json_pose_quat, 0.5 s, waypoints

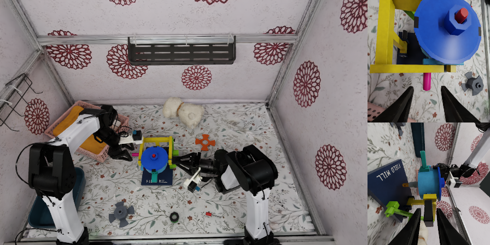R 310 -40 120, 22 98 -3, 1 3 100, 28. L 350 168 127, -9 -49 -87, -100 0 10, 52. Camera -136 -55 900, 65 -1 -76, -2 -100 0
{"right": {"position": [0.310, -0.040, 0.120], "rotation": [0.074, 0.081, 0.713, 0.692], "gripper": 0.028}, "left": {"position": [0.350, 0.168, 0.127], "rotation": [0.214, 0.691, -0.675, 0.147], "gripper": 0.052}}

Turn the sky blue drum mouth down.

{"right": {"position": [0.316, -0.033, 0.120], "rotation": [0.074, 0.079, 0.714, 0.692]}, "left": {"position": [0.350, 0.155, 0.117], "rotation": [0.229, 0.692, -0.668, 0.148]}}
